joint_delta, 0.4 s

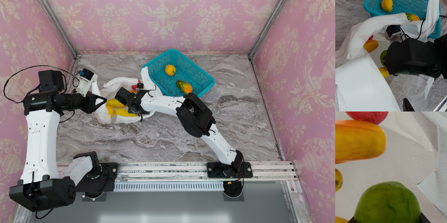R joints 60 134 108 -44 23 58, 315 118 43, 48 7 -87, -1 -100 -8, 57. L joints 11 56 64 -67 39 28, 228 239 260, 51 -54 -67, -54 -81 25, 26. Camera -164 -15 872, 48 -1 -88, -1 -100 1

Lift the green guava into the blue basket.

R500502503489500502495 L500500500500500500492
